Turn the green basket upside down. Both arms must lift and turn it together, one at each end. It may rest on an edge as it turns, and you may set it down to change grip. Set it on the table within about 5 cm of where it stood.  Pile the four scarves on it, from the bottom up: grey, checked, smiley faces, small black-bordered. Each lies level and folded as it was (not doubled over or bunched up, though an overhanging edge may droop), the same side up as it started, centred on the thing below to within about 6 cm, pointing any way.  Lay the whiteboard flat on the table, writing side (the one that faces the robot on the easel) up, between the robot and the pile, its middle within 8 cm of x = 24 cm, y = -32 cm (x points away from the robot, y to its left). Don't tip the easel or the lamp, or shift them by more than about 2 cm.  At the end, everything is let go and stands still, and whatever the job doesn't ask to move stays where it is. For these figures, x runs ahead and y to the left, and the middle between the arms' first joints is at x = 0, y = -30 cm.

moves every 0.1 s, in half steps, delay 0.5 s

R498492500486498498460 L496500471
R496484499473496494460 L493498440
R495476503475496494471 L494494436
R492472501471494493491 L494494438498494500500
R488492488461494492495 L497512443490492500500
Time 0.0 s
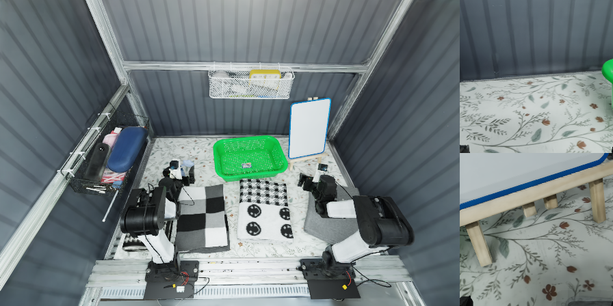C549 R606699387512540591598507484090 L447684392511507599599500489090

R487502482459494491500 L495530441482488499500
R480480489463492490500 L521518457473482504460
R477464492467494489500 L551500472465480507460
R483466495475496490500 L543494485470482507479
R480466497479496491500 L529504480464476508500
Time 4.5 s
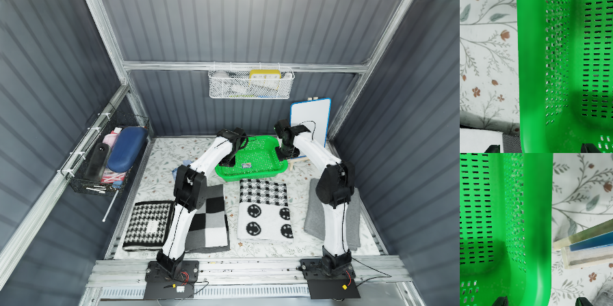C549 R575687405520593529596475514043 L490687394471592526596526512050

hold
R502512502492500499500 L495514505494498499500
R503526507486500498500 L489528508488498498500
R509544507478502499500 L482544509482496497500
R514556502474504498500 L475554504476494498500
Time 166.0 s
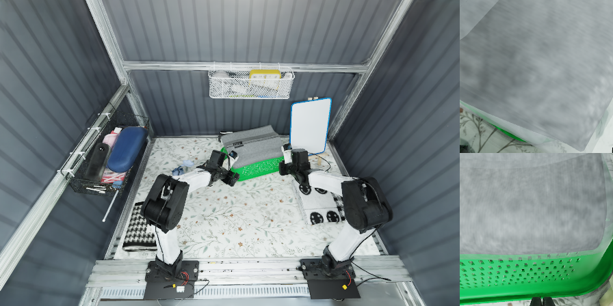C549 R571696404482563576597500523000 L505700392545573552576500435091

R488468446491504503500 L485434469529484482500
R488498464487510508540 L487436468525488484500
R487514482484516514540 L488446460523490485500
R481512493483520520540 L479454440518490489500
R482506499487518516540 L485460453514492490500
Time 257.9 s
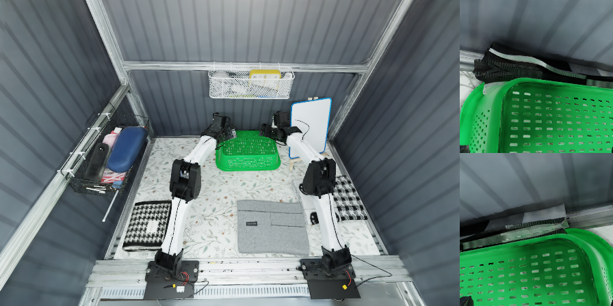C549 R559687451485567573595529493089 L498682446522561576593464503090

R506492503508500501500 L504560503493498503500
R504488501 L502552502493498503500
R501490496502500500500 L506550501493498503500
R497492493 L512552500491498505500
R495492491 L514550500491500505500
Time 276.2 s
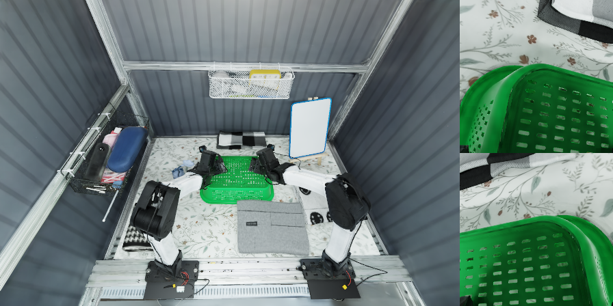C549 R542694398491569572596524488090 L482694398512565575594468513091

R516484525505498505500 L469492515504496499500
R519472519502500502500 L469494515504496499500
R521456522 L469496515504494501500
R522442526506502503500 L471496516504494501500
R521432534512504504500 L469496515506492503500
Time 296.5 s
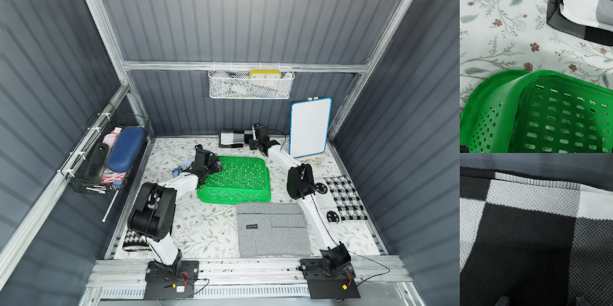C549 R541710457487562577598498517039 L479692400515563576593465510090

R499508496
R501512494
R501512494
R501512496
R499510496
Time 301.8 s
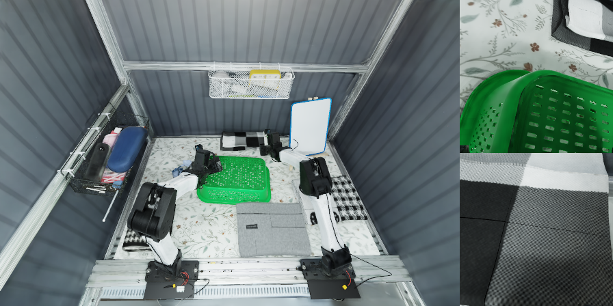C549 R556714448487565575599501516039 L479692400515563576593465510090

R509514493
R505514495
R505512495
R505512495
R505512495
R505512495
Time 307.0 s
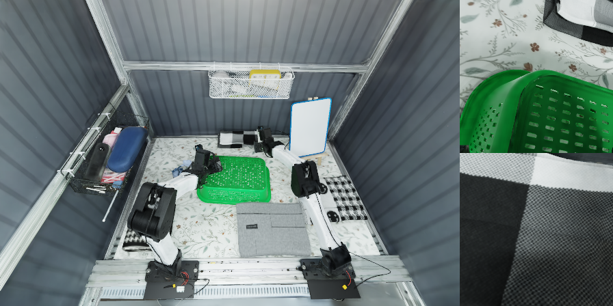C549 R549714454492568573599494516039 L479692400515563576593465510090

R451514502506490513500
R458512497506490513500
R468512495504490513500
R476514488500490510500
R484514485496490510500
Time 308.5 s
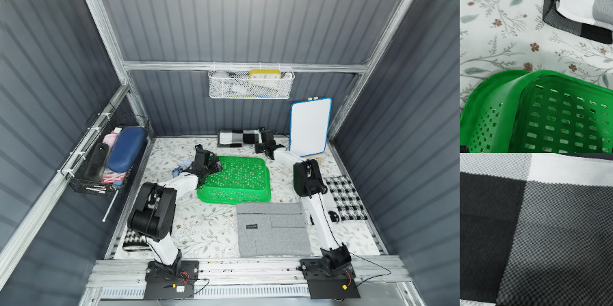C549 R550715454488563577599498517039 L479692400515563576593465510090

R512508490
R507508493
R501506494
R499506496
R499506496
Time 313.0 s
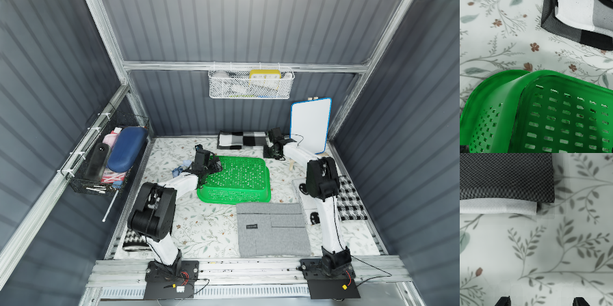C549 R559707431493584554600510498039 L479692400515563576593465510090

R504520499
R505524497
R505524495
R505522495
R503518496
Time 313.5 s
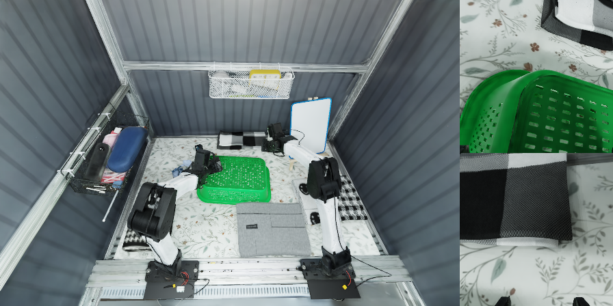C549 R555698436489576564599514500039 L479692400515563576593465510090

R502514498
R502514498
R502512498
R500510498
R500506498
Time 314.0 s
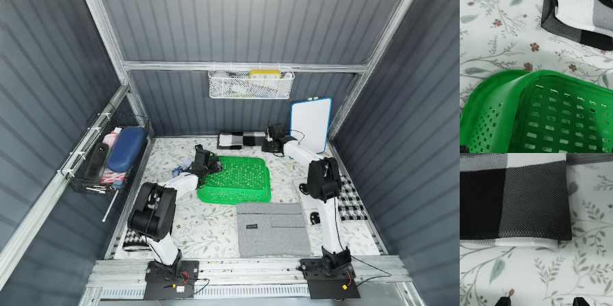C549 R556699435490577563599514500039 L479692400515563576593465510090

hold
hold
hold
R506502503496512510519
R509504507495524519519
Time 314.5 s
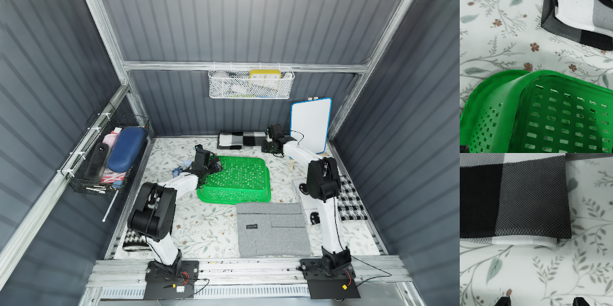C549 R556701435490577563599513499039 L479692400515563576593465510090

R514506516494536527510
R516500525495542532500
R517490531497546534500
R521486532497546534500
R527486533497548534500
R528490529495548534500
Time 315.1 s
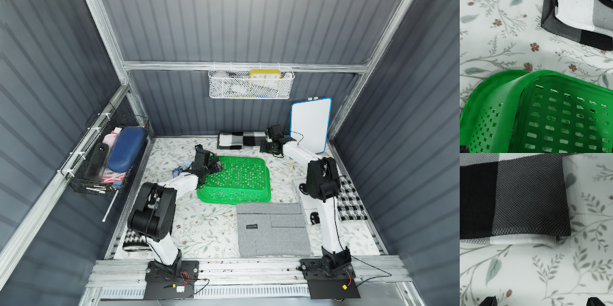C549 R556703435491579561598518492058 L479692400515563576593465510090

R526494526495546534500
R525496524495544532500
R522492526498540528500
R520486529500534524500
R512500526501522516500
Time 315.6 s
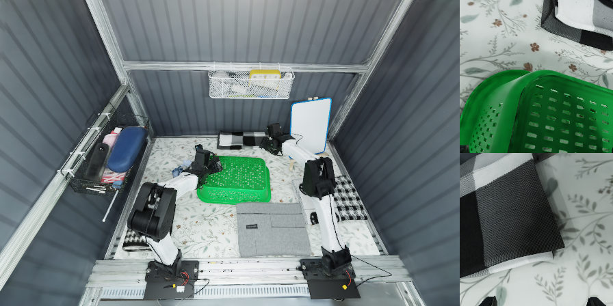C549 R558704441492578562588535467058 L479692400515563576593465510090

R507518521503512509500
R502534514499506504500
R495538517
R495520517
R493504521506504503492
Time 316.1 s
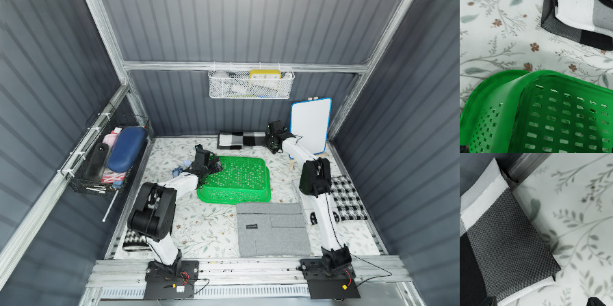C549 R560704446494578562573546449058 L479692400515563576593465510090

R493500521505504505492
R493500517504504503494
R490498515504504503492
R488500512504502503493
R484500514
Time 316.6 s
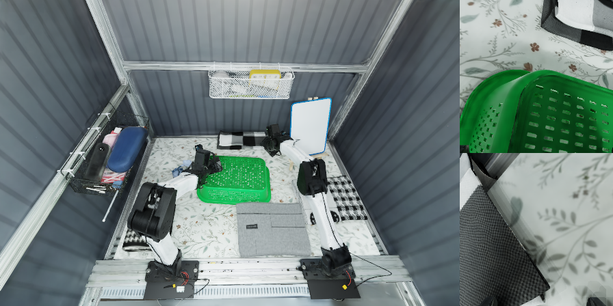C549 R560713447495580560571545446055 L479692400515563576593465510090

R484498510
R485504508502500502492
R488512498500500502492
R492512499500500502492
R492508499500500502483
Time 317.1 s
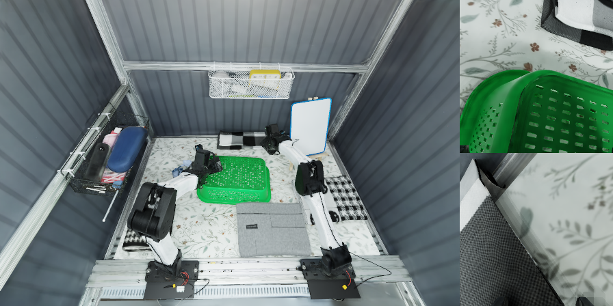C549 R559713450494578562570548447043 L479692400515563576593465510090

R492508497498500502483
R492506497498500502483
R492502499500500502485
R492502499500500502485
R494502499500500502492
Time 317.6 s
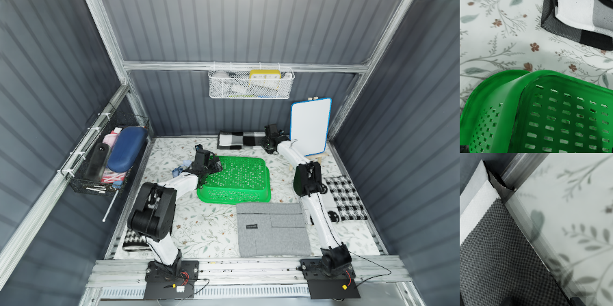C549 R557714452494577564569549448031 L479692400515563576593465510090

R496502499500500502492
R496502499500500502492
hold
hold
hold
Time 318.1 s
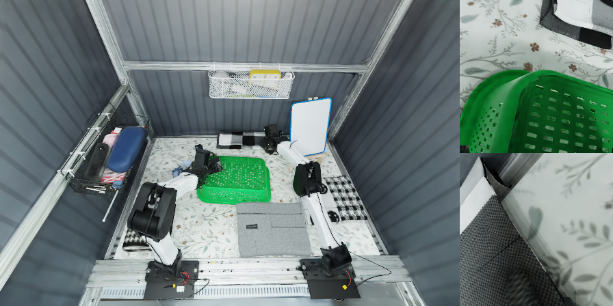C549 R557715452494577563570549448023 L479692400515563576593465510090

hold
hold
hold
hold
hold
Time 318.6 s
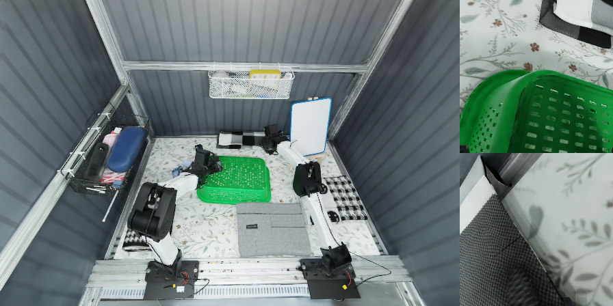C549 R557715451494577563570549448023 L479692400515563576593465510090

hold
hold
hold
hold
hold
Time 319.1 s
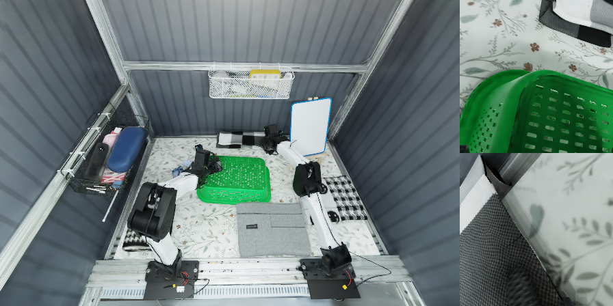C549 R556715451493577563569549447022 L479692400515563576593465510090

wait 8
R502500500500500500490
hold
R502502498498500498488
R502502498498498498490
R502500498498498498490
R502500498498498498495
R502500498498498498495
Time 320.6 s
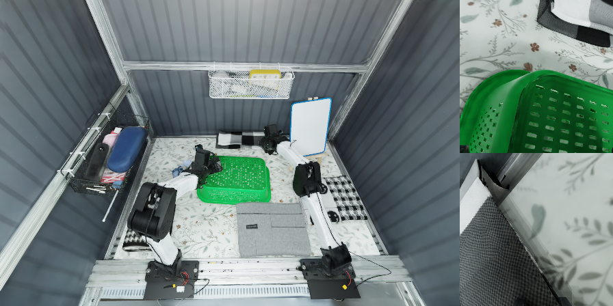C549 R556714452493577564568550447016 L479692400515563576593465510090

R500496498500498498495
R501494496
R501488496
R501482496502498500490
R499478492
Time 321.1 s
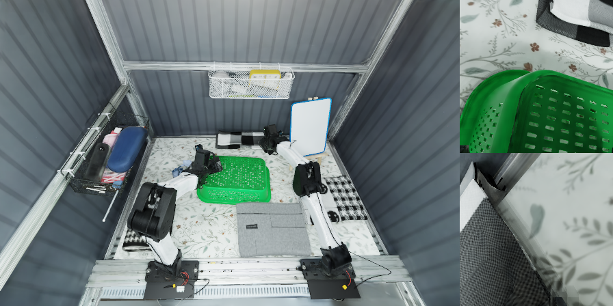C549 R556715452493577564568550447013 L479692400515563576593465510090

R500472490504496501490
R501472480
R500472472
R502474464
R502474462500494498490
R500474462498494498490
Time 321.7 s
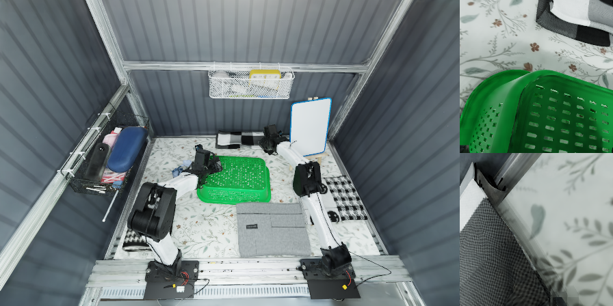C549 R556715452493576564568551447013 L479692400515563576593465510090

R498474461498494498490
R497474469498494498490
R497474469498494498490
R495474469498494498490
R495474465498494498490
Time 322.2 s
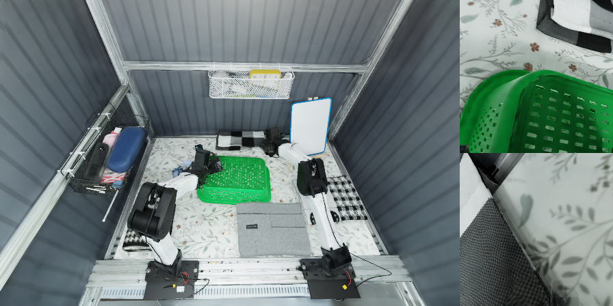C549 R557715448492576565568552448013 L479692400515563576593465510090

R495476467496494497490
R495476469496494497490
R495478469494494497490
R495478469494494497490
R495478471494494497490
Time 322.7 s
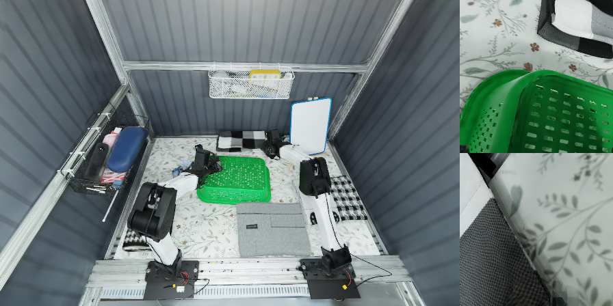C549 R558715445492575565568552449013 L479692400515563576593465510090

R494478473494494497490
R494478475494494497490
R494478475496494497490
R494478475496494497490
R493478481496494497490
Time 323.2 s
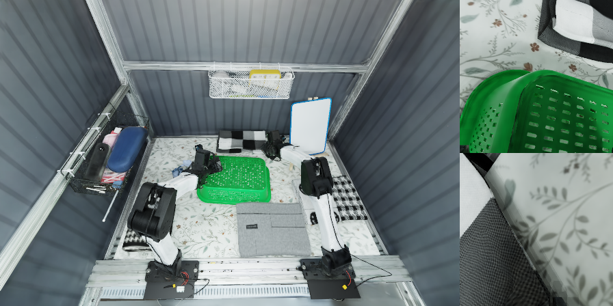C549 R558715442492576565568552448013 L479692400515563576593465510090

R493480491
R494482501
R493482505
R495484507
R496484510506500503490
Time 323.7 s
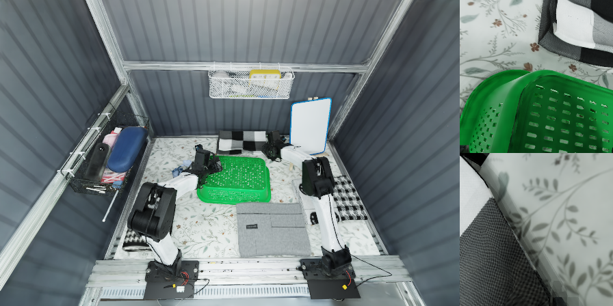C549 R558715439492578562569549447013 L479692400515563576593465510090

R496484510506500503490
R496486510506500503490
R496486510506500503490
R496486510506500503490
R498488510
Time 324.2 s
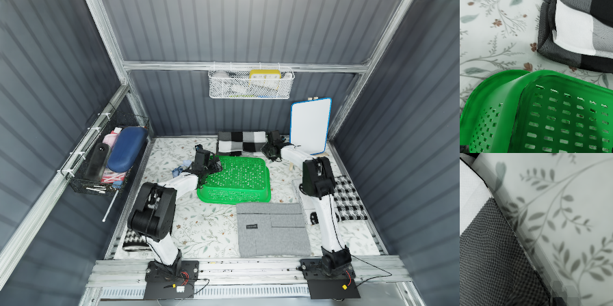C549 R558714438492579561571547448013 L479692400515563576593465510090

R498488510
R498488510
R499490508
R501490508
R501492506
R501494504
R502498502
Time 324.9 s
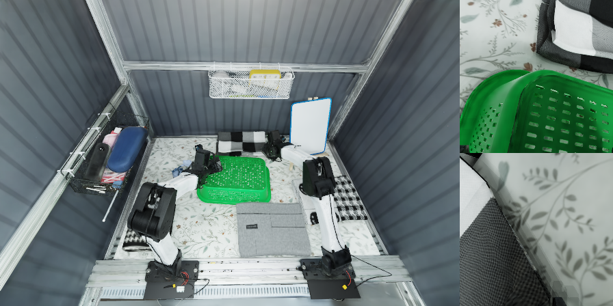C549 R558714438492579561571548449013 L479692400515563576593465510090

hold
hold
hold
R506502501
R508500501
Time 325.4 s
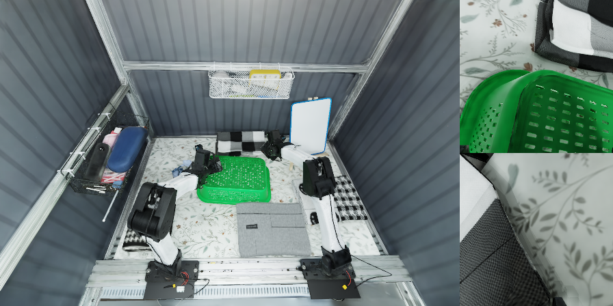C549 R557712439490577563571549450013 L479692400515563576593465510090

R516502501
R522502500
R529504498
R533506497
R533512495
R539514496
R539518496
R537520496
R533524497496504497490
R529526496496504497490
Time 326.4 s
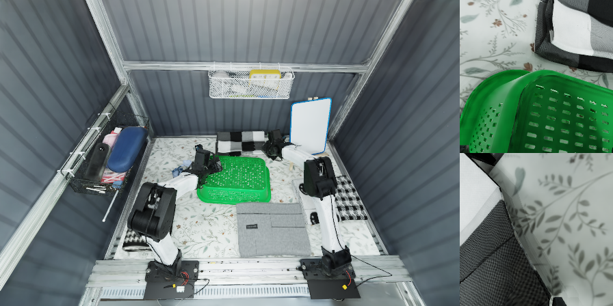C549 R557711439489576564571551452013 L479692400515563576593465510090

R525522496496506497514
R523520498494506497510
R520514499494506497520
R518512503496506497511
R518510499496506497509
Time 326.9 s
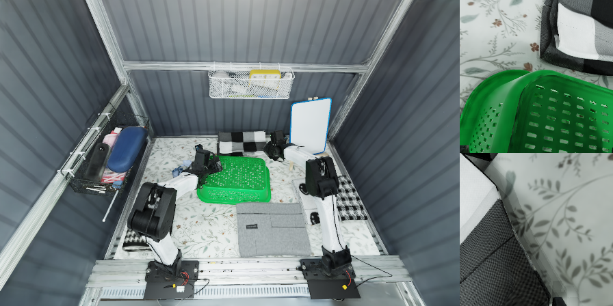C549 R559712439488576564572551452013 L479692400515563576593465510090

R519508493498508498500
R519508483496514497500
R519508471496518497500
R509508467492520497500
R492506464488518496500
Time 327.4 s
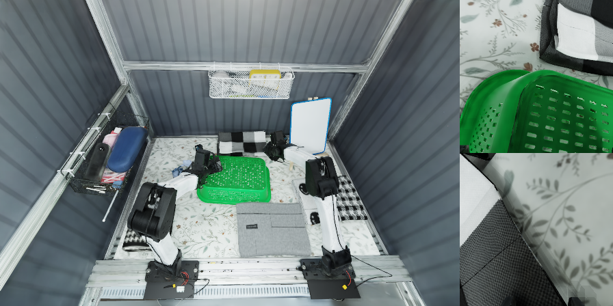C549 R560713439488576564572551452034 L479692400515563576593465510090

R465484480490512498500
R451462490494506499500
R466462499497494491500
R486486496497482481500
R506516487493472470500
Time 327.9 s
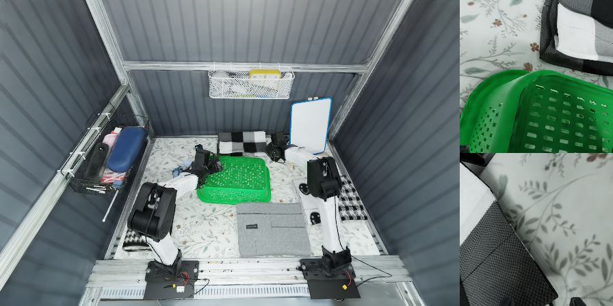C549 R560711436492576565570551450036 L479692400515563576593465510090

R508520487493466465500
R502512490495460465500
R497504493497456465500
R491498493499452465500
R489500492499452465500
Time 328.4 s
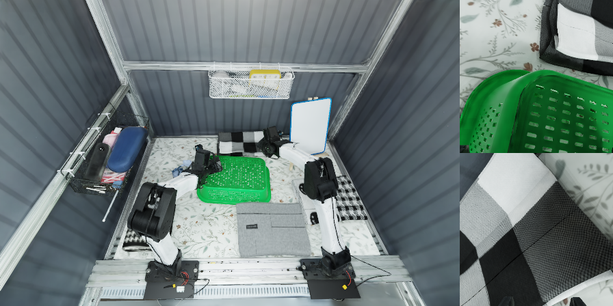C549 R550701436489574567575550457036 L479692400515563576593465510090

R489502490497452465500
R487500492499452467500
R485500492499450467500
R486508488497450465500
R486512488497450465500
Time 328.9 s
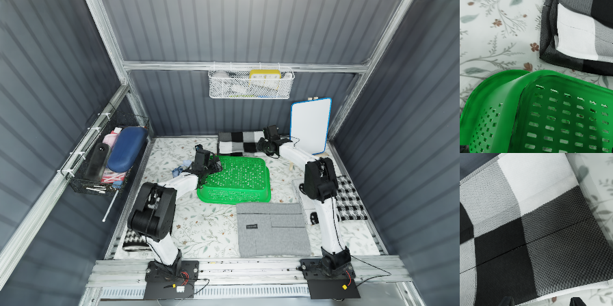C549 R548699436486574566591536480036 L479692400515563576593465510090

R483514489495450465500
R483520491497450465513
R481528493499450465513
R483554491499452465508
R481570491499452465500
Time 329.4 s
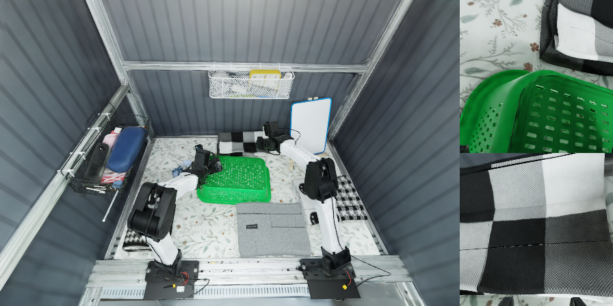C549 R546693437480573566598519509036 L479692400515563576593465510090

R481574491501452468500
R481576493501452468500
R481578493503452468500
R481580491503450468500
R481584491503450468500
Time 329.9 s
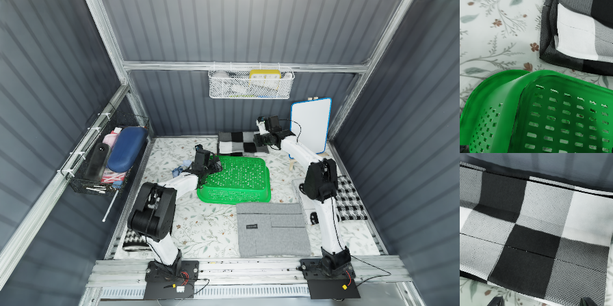C549 R542686438474570566594501535049 L479692400515563576593465510090

R481586491501450468500
R479586493503450468500
R481588493501450468500
R479584493503450470500
R479576493503450470500
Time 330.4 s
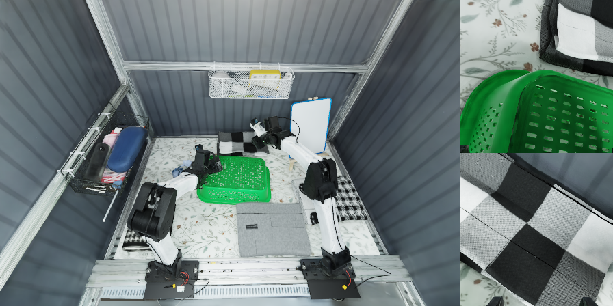C549 R539685437467568565579481559049 L479692400515563576593465510090

R481570493505452470500
R481568493505452470500
R482574489501450470500
R480580487499450469500
R480584483497450469500
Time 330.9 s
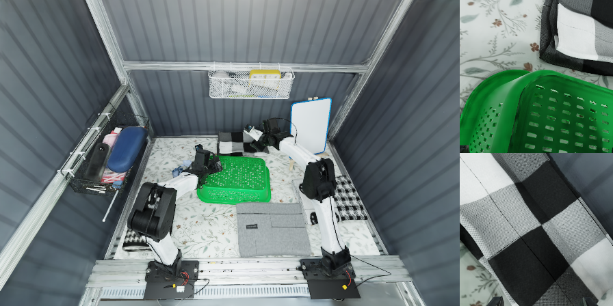C549 R536689437461569561551461577049 L479692400515563576593465510090

R483588477497450469500
R487584482494460475500
R488580486491468480500
R492576487488480486500
R495578483483488491500
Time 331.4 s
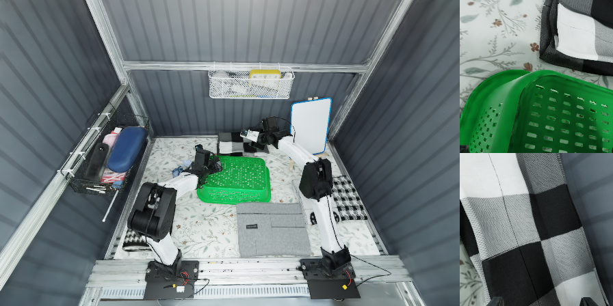C549 R532687438455567559524446580049 L479692400515563576593465510090

R499580482481494493500
R499580482481496495500
R501580484479496495500
R501580484479498495500
R501574484480498497500
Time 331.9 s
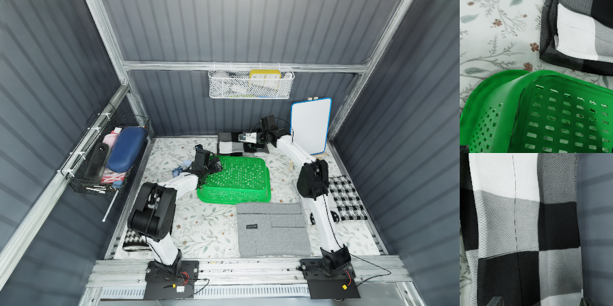C549 R530688439452568555502438578049 L479692400515563576593465510090

R502552486486500498500
R501520492494500499500
hold
hold
hold
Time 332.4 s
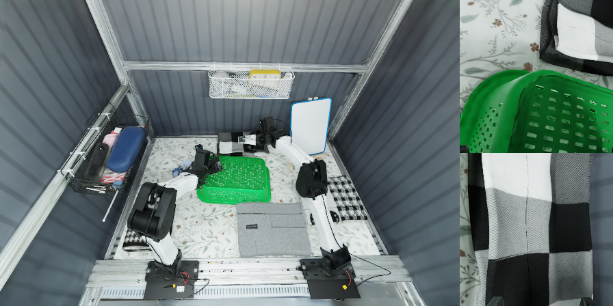C549 R530693438452571552499441581049 L479692400515563576593465510090

R494510499495494507500
R490522496490488513500
R492532499486488514500
R499538504486488512500
R504536513491494509507
R513532522495498505507
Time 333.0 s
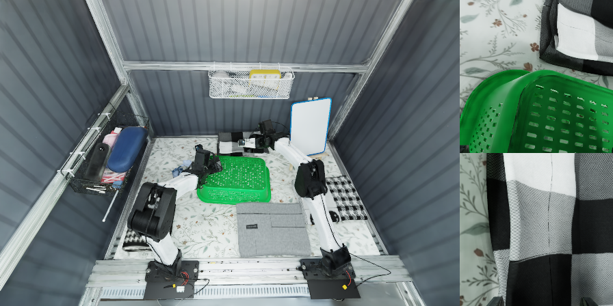C549 R530698436452574548498444583049 L479692400515563576593465510090

R514528525
R512526524
R512518516
R512514516504500501492
R514510516504500499492
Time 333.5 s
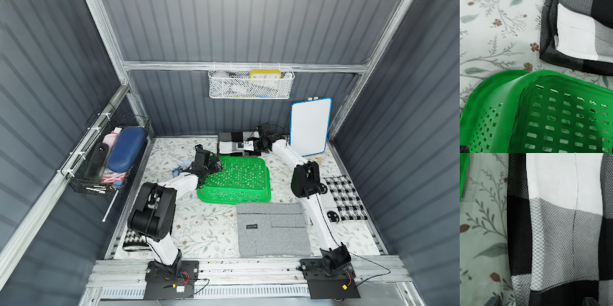C549 R526706436444574538495451587055 L479692400515563576593465510090

R513508518506502499495
R515510521506502501493
R515510521504502499493
R515514519504502499486
R516518515502502498489
